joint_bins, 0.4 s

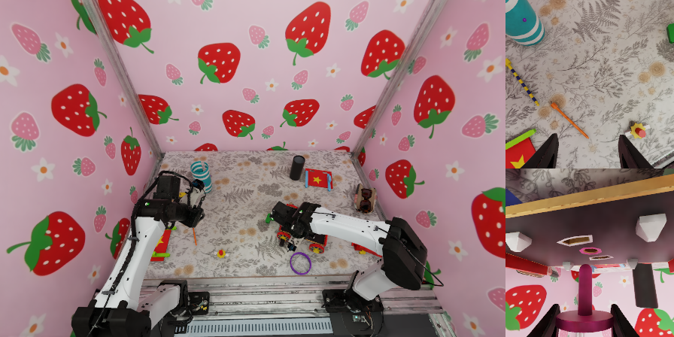R joints 52 90 61 -60 46 -94, 260 -173 123, 56 -43 -70, 59 80 -2, 46. L joints -3 62 60 -59 13 24, 253 256 190, 45 -26 -86, -49 -87 0, 53. Camera -132 66 863, 67 -2 -74, -2 -100 1

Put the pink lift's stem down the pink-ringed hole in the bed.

128 128 128 129 128 128 0 128 128 128 128 128 128 140
